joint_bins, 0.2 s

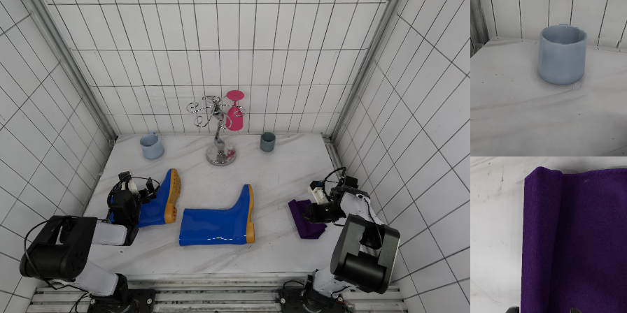R joints -23 86 50 -49 -28 -31, 266 -334 65, 25 40 -88, 19 -91 -36, 28. L joints -4 90 18 58 -14 -5, 386 322 116, 95 19 -23, 20 -98 4, 93. Camera -122 -60 882, 64 0 -77, -1 -100 0

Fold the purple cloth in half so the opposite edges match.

128 128 128 128 128 128 80 128 128 128 128 128 128 255
